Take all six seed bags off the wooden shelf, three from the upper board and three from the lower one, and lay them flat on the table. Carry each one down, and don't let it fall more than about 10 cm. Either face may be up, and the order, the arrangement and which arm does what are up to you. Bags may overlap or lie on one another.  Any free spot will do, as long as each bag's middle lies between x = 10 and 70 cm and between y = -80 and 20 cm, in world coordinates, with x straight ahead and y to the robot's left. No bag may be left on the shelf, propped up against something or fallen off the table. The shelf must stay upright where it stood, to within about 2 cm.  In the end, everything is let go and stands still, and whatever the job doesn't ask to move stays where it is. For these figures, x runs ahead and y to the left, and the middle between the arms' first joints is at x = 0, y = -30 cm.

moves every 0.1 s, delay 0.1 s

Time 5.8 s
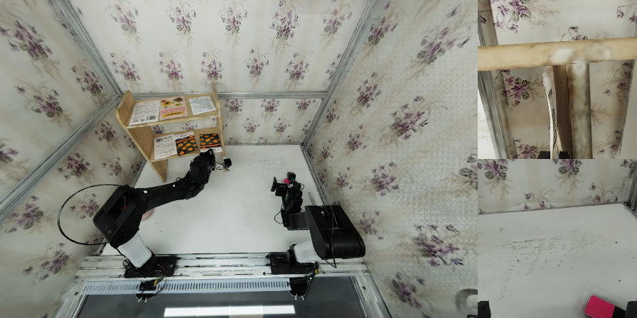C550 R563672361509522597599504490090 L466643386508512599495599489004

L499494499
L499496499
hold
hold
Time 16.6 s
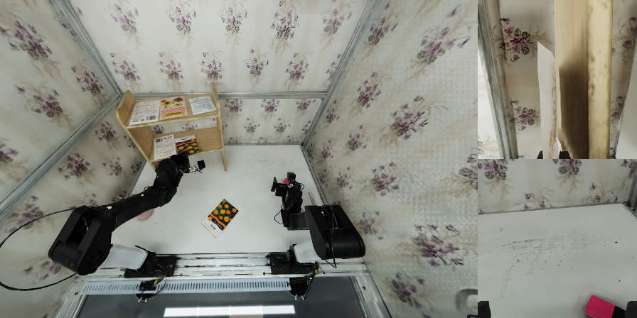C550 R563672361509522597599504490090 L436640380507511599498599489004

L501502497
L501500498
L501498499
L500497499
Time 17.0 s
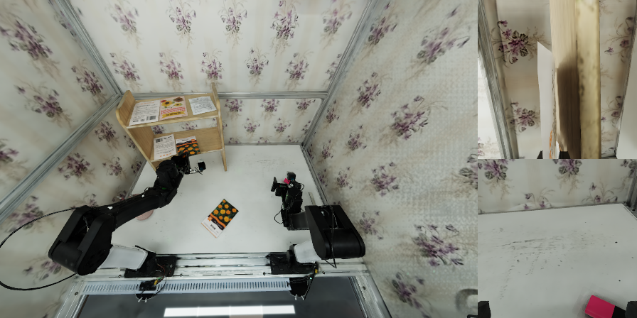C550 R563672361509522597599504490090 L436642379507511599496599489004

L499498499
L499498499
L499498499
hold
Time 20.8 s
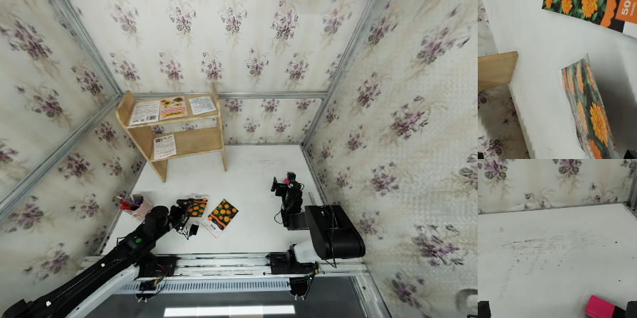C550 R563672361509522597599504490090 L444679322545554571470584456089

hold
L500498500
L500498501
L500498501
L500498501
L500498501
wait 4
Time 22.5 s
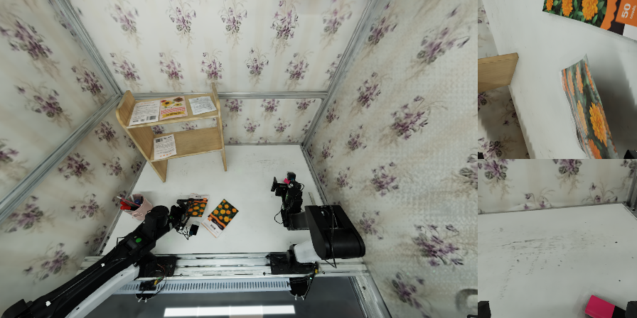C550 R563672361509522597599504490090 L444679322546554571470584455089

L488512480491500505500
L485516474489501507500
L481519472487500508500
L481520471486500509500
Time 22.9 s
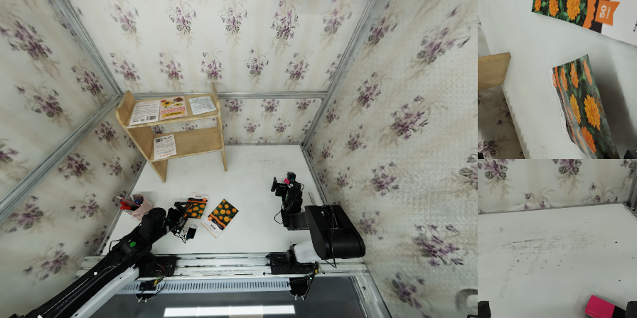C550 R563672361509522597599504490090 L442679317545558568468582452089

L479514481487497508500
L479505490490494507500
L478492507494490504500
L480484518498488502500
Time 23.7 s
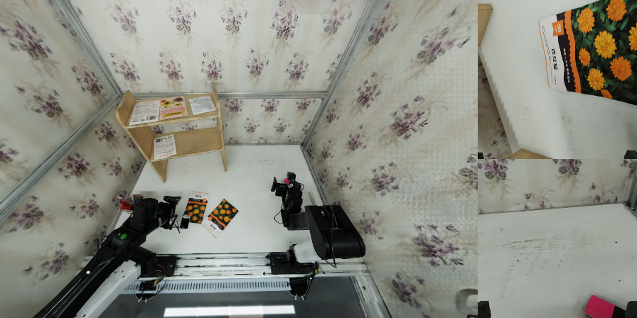C550 R563672361509522597599504490090 L430672323527566570477575438089

L476449565516485497500
L474447567518485498500
L475447566519486498500
L473448565519487499500
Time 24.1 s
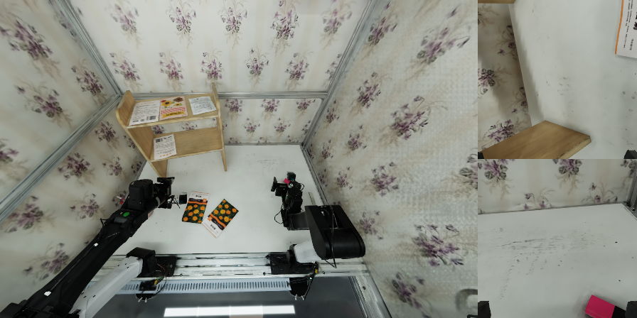C550 R563672361509522597599504490090 L423659343516558580488582443089

L474451557518488499500
L476455551516489499500
L482467536513492500500
L486477525510493500500
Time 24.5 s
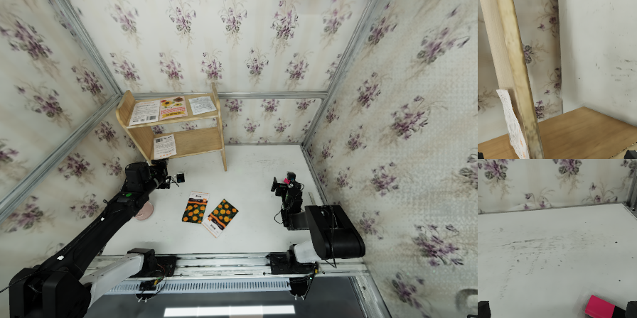C550 R563672361509522597599504490090 L417647359509547588494588454089

L490488513506495500500
L492493507504496500500
L493495504503496500500
L493496503502497500500
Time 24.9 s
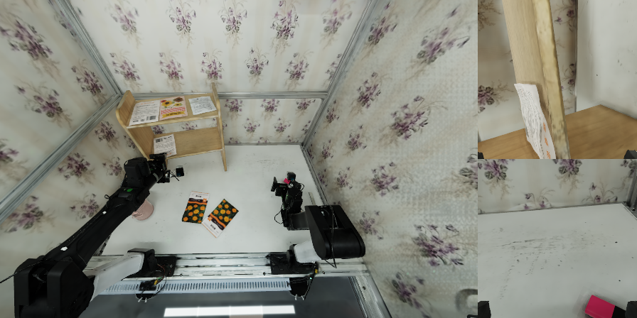C550 R563672361509522597599504490090 L415642365507541591496591460089

L493497503502497500500
L494498503501497500500
L495498502
L497499502
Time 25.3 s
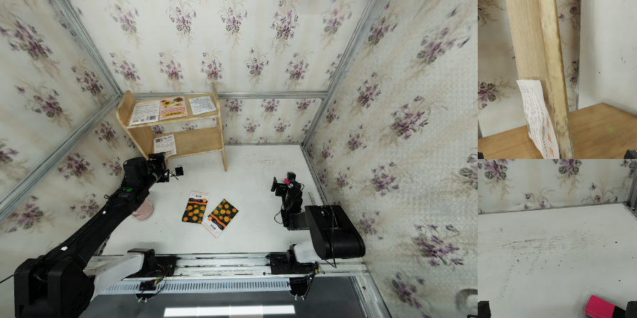C550 R563672361509522597599504490090 L414642365505540592497592461089

L498499501
hold
hold
hold
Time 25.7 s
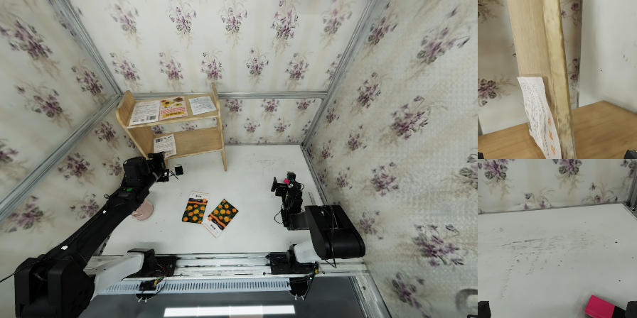C550 R563672361509522597599504490090 L413642366504539592497592461089

hold
L498500509
L496499519
L492505534
L491510542
L494524539
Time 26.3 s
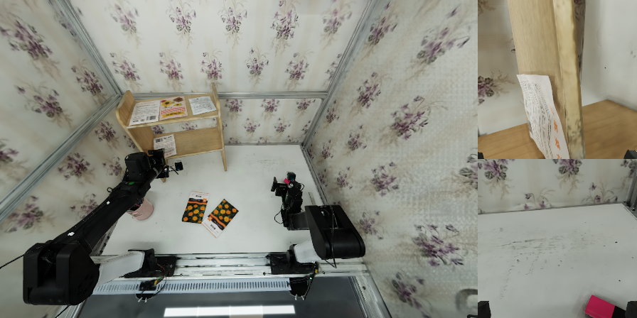C550 R563672361509522597599504490090 L410643373502540591498591460089

L498533532502503501500
L502542518503504501500
L504548508503504501500
L506543497502504501500
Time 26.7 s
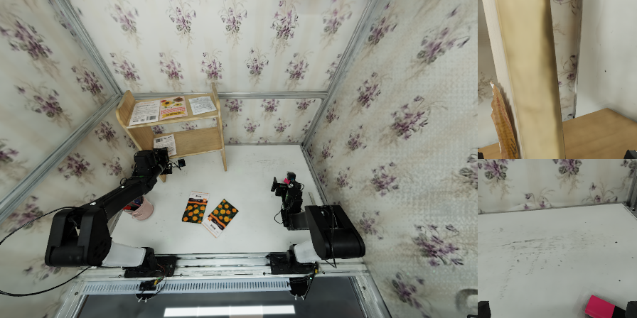C550 R563672361509522597599504490090 L408653383501540592499592460089

L508534491501504501500
L511534478496504501500
L515533468493504501500
L515531462490504501500
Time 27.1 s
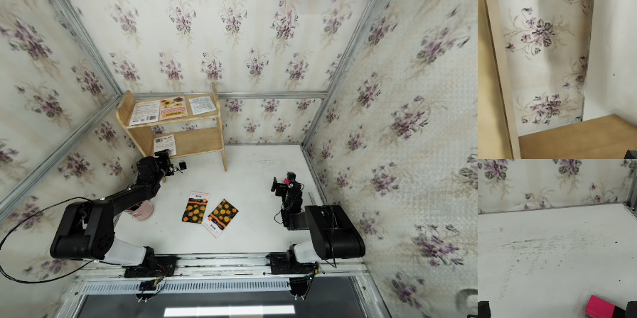C550 R563672361509522597599504490090 L408656383501530595499595470089

L516530460488503501500
L513519469489502501500
L510508478490502501500
L506490487495501501500
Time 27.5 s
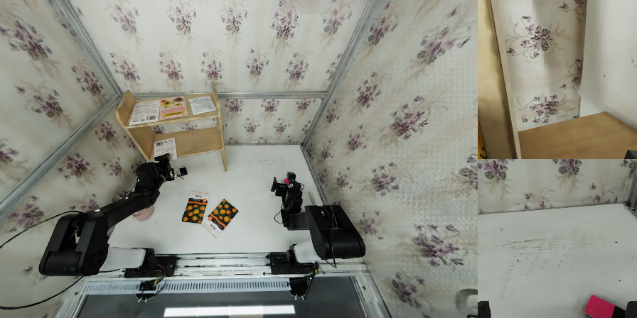C550 R563672361509522597599504490090 L411656376502531595498595469090

L504472493501501501500
L504456499509501500480
L505447503514502500480
L507467497516502500460
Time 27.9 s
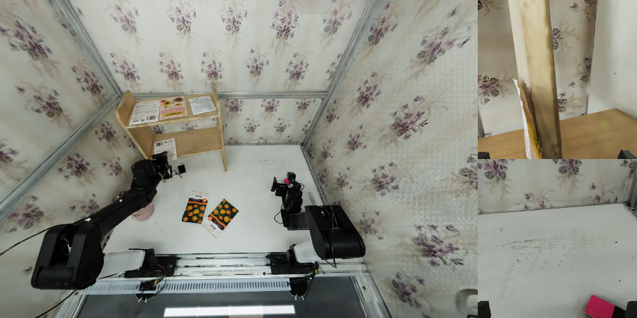C550 R563672361509522597599504490090 L411647375502528596498596472076

L509484493518502500460
L508495491513502500460
L507499492508501501464
L505493496506501501476
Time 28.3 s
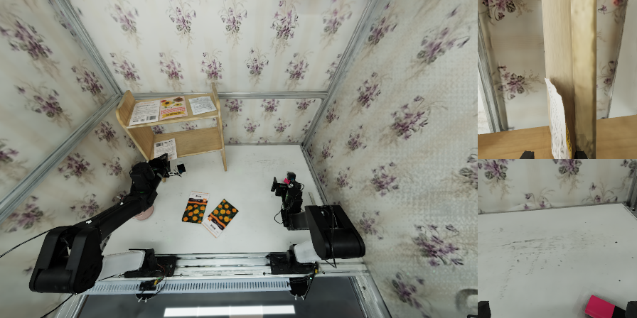C550 R563672361509522597599504490090 L412642374503515599498599485015

L505496496504501501495
L505502495
L504505495
L504506496
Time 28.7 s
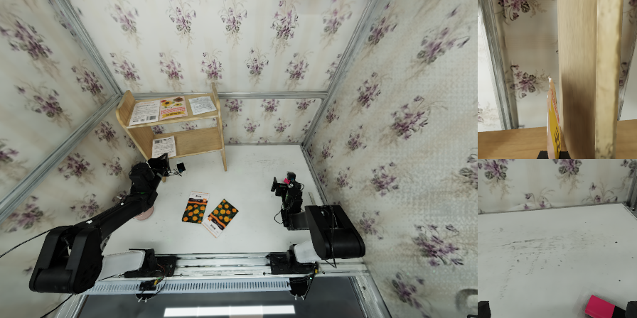C550 R563672361509522597599504490090 L413640374503510599498599490004

L502502497
L501499498
L500498499
L500498499
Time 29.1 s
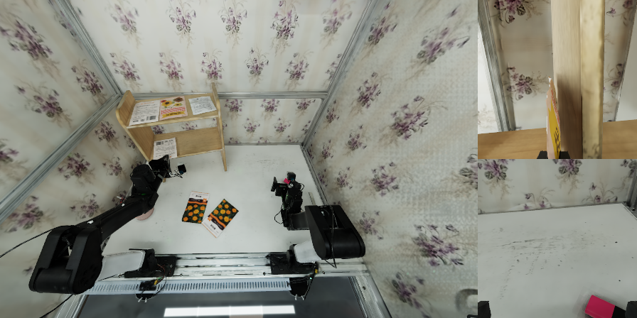C550 R563672361509522597599504490090 L413641374504511599498599489004

hold
hold
hold
hold
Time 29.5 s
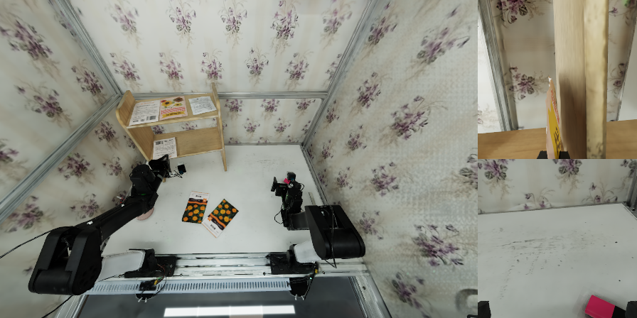C550 R563672361509522597599504490090 L413641374504510599497599490004

hold
L502499494
L503497488499501500496
L508491471498503500496
L510488458496505500496
L514489442495507500496
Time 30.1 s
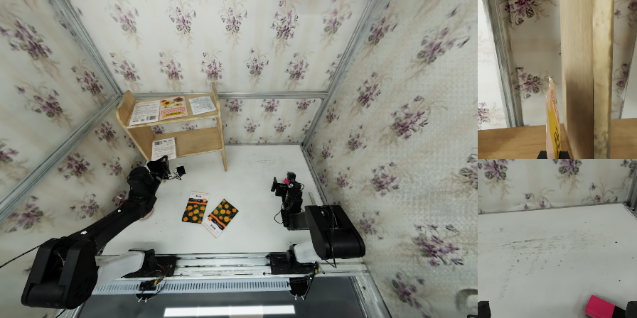C550 R563672361509522597599504490090 L414637368505508600497600492004

L515493434494509500496
L514508434490509500496
L513519438487509501496
L509537454481507502496
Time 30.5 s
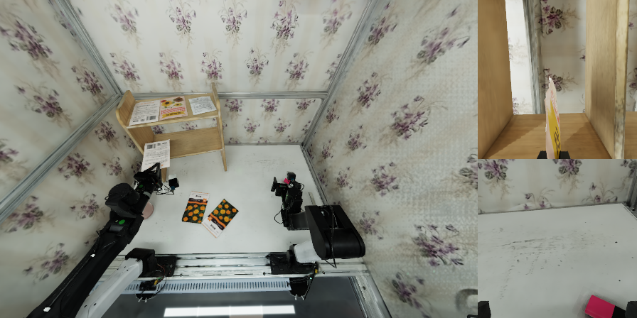C550 R563672361509522597599504490090 L417625346511500599497600500004

L506549466476506502496
L502569481469503503496
L499583487465502504496
L497592491466500504496
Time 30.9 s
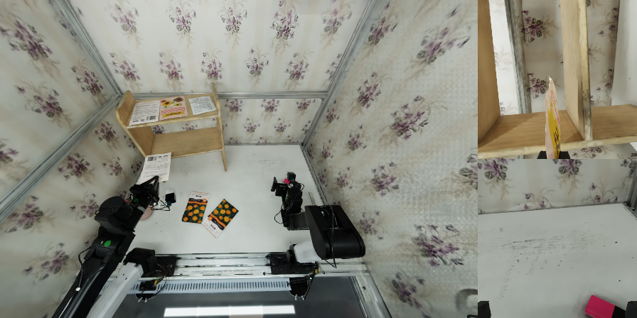C550 R563672361509522597599504490090 L418633335514514598495599486004

L495597494468499503496
L494593496473498502496
L493583496479497502496
L494561497487497501496
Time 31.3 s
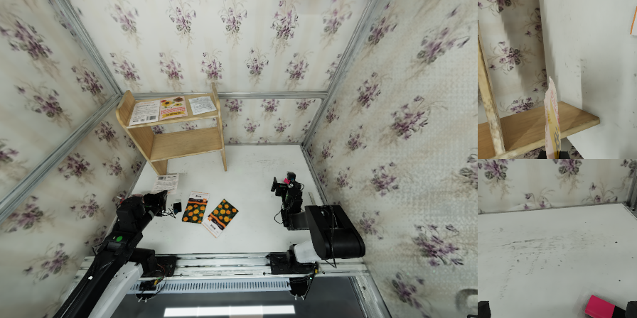C550 R563672361509522597599504490090 L417663333512545589492589456004

L494543500494497500496
L495524503498498499497
L496514504
L497505504501498499540
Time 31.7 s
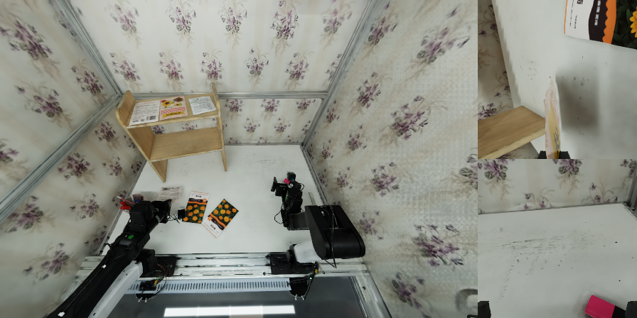C550 R563672361509522597599504490090 L416679331510554583492584446004

L499502503501499499540
L499502502500499499540
L499504501499499499540
L499505500498499499540
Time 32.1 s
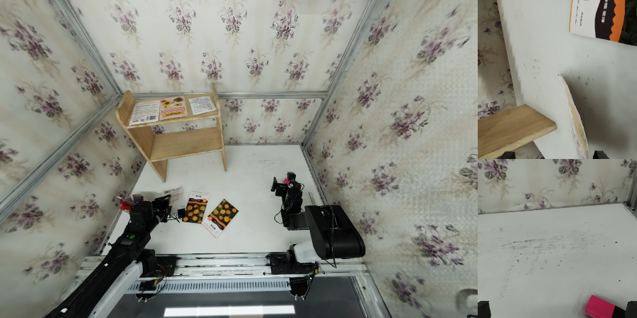C550 R563672361509522597599504490090 L416678332510552585492586449058

L499506499497499499522
L499505499497499499505
L499505499
L499503499
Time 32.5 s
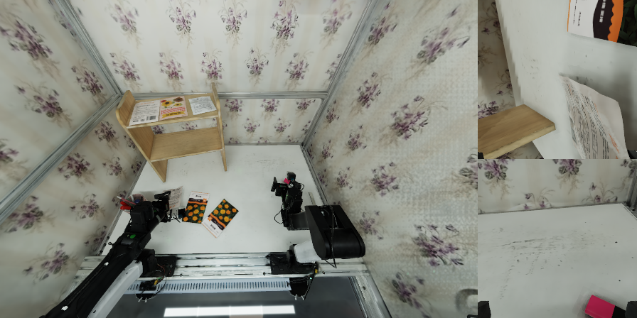C550 R563672361509522597599504490090 L416679332510552585492585448089

hold
hold
hold
hold
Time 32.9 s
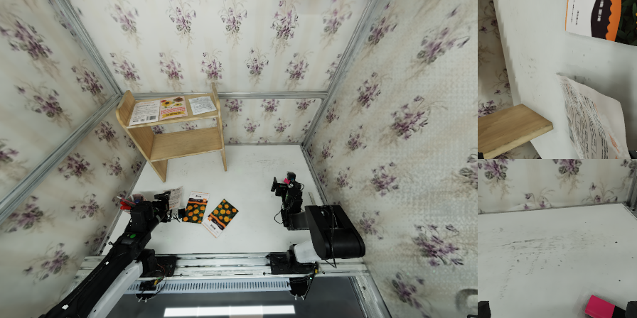C550 R563672361509522597599504490090 L416680332509553584493585447089

hold
hold
hold
hold
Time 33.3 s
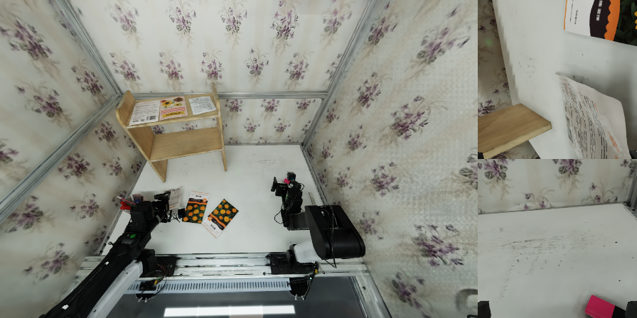C550 R563672361509522597599504490090 L415680332509553584493585447089

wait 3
L500499499
L500500497499501501500
L500503492496501501500
L500506487493501501500
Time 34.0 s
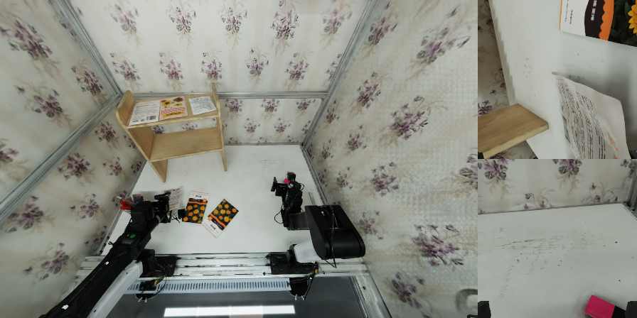C550 R563672361509522597599504490090 L415681331509555583493583445089

L499508479489501501500
L498510473487501502500
L500506474486501502500
L503505475486502502500
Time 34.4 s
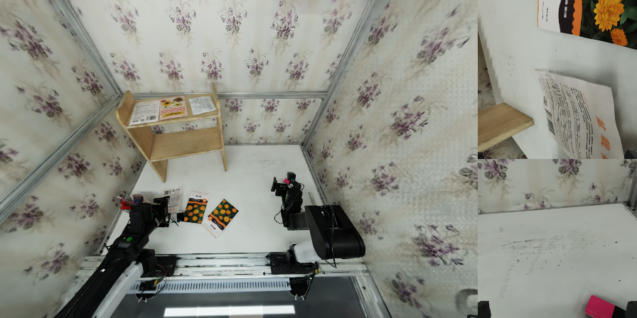C550 R563672361509522597599504490090 L414682327508561579493579440089

L508492486488503501500
L513480495491503501500
L519465509496503500500
L522458517499502500500
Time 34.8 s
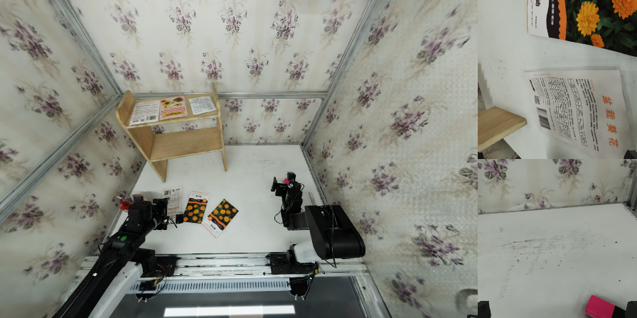C550 R563672361509522597599504490090 L417678323510569572490573432089

L524451526502500500500
L526444532505499500500
L528438538507498500500
L529436540508497499500
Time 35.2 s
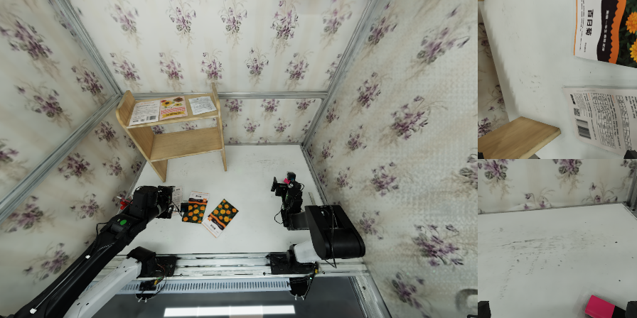C550 R563672361509522597599504490090 L426662332513567573488574434089

L529435540509496499500
L529437539509496499500
L530435539510496499500
L531437539510496499500
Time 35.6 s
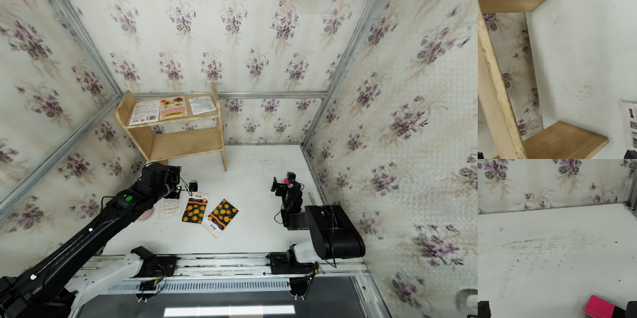C550 R563672361509522597599504490090 L437641346513561578490579440089

L531438539510496500500
L531438538510495500500
L531438538511495500500
L532439538512495500500
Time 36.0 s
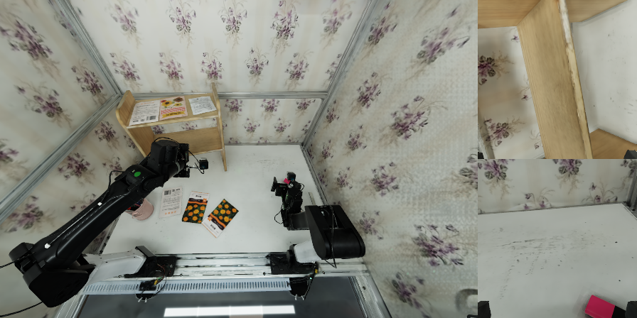C550 R563672361509522597599504490090 L448620360512551585493586449089

L531440537512495500500
L532441537513496501500
L528447533512496501500
L525455528511497502500
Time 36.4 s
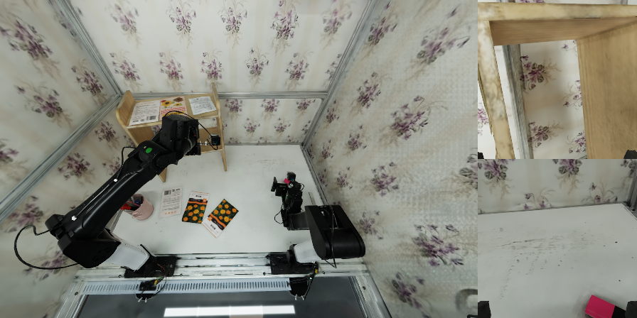C550 R563672361509522597599504490090 L460600373510538592497592462089

L517470518508498504500
L512482512505498504500
L507494505502499505500
L505498502501499504500
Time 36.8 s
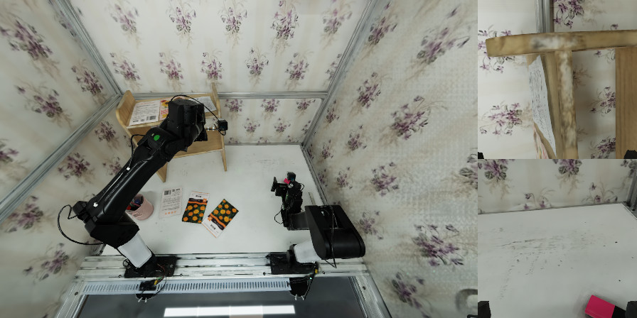C550 R563672361509522597599504490090 L465589380508529595499596471089

L504501500500500504500
L505501500500501503500
L505500500
L506500500
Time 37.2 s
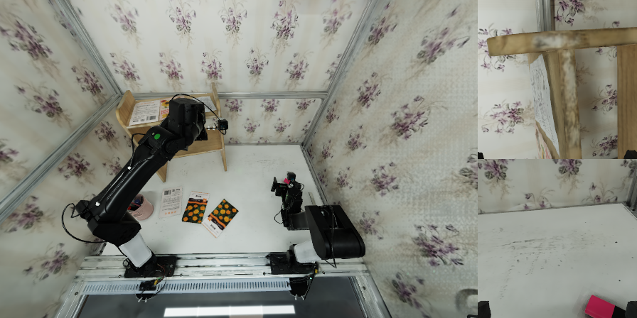C550 R563672361509522597599504490090 L465589380506530595498595470089

L505500500
L504500500
hold
hold
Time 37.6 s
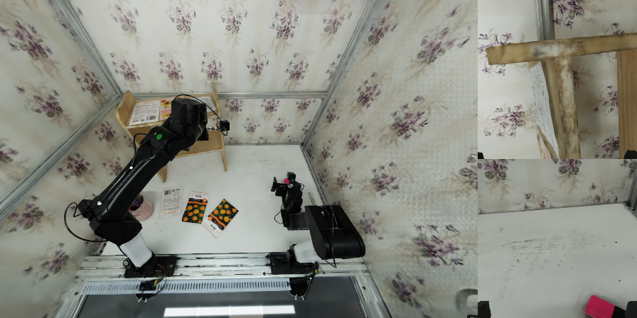C550 R563672361509522597599504490090 L466589380507530595495595470089

hold
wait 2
L497499512
L494498524
L490505542
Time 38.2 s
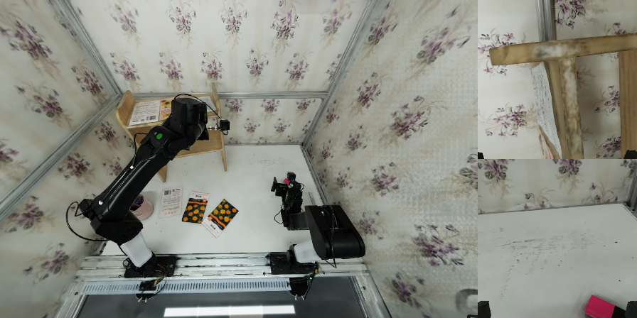C550 R563672361509522597599504490090 L467588382507529596496596472089

L485516555
L487534552
L493545543498503501500
L501552524499504500500
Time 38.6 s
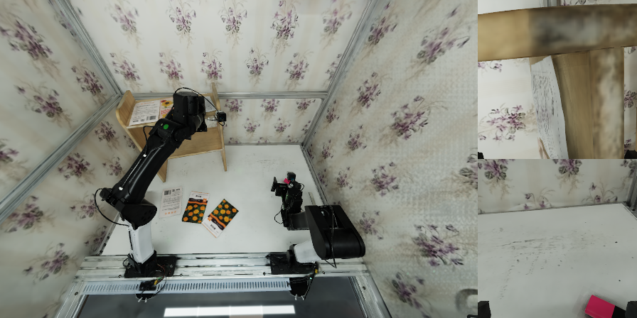C550 R563672361509522597599504490090 L461594398503530595496595470089

L504548511502504498500
L504530495504504497500
L505535489498504500500
L508534478494503502500
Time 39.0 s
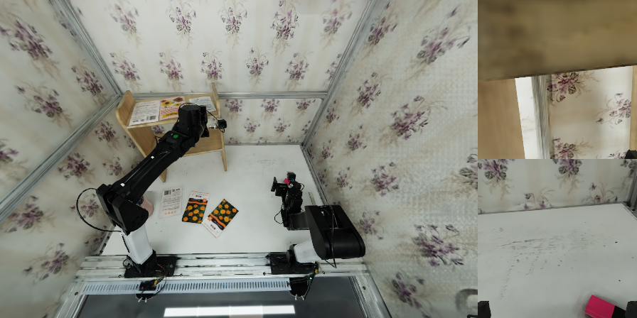C550 R563672361509522597599504490090 L461602401504523597499597478090

L510535466491503503500
L512533457490503504500
L513531455489502504500
L508521471490501504500
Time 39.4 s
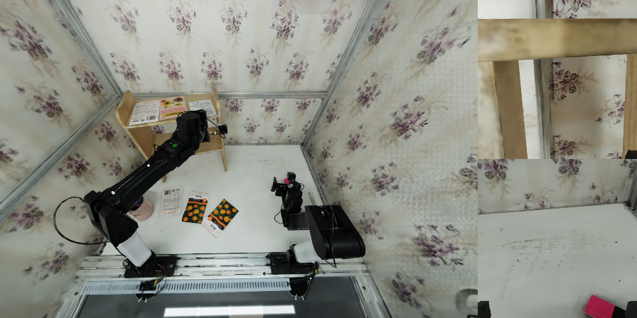C550 R563672361509522597599504490090 L463603392507520598499598480090

L503510484491500504500
L498491494495500503500
L497473498499500502500
L498457502502500501480
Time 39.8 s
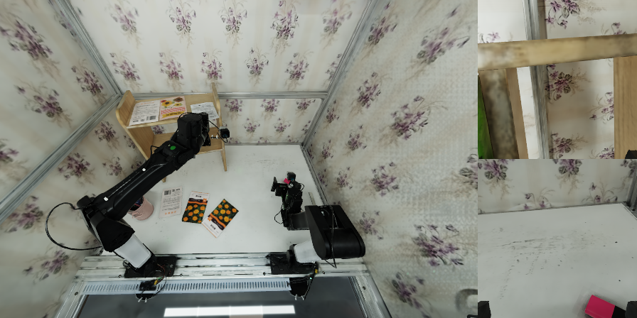C550 R563672361509522597599504490090 L465600387507523597497597477090

L498451503502500501480
L499473498506499502460
L500499493509499503460
L501518494505499504460
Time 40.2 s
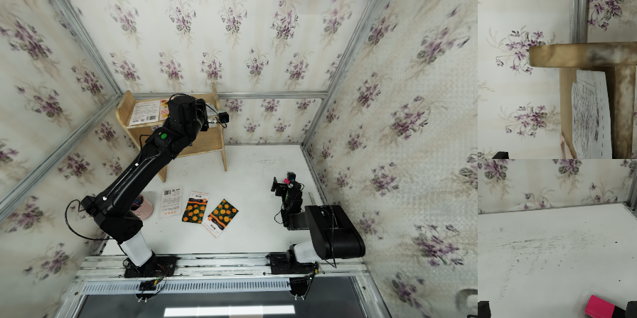C550 R563672361509522597599504490090 L466585388507515599498599485047

L501503495506500501463
L497478495509500496475
L495483494506500497494
L496495495501500500495
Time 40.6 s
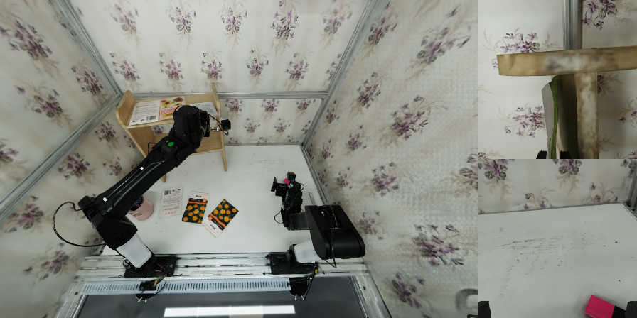C550 R563672361509522597599504490090 L467589388507512599496599489005

L496495495
L496493495
L496493496
L497494497
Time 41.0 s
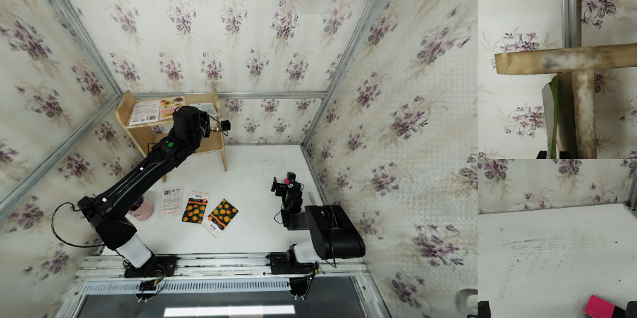C550 R563672361509522597599504490090 L467589387507512599495599489005

L498497498
L499500500
hold
hold
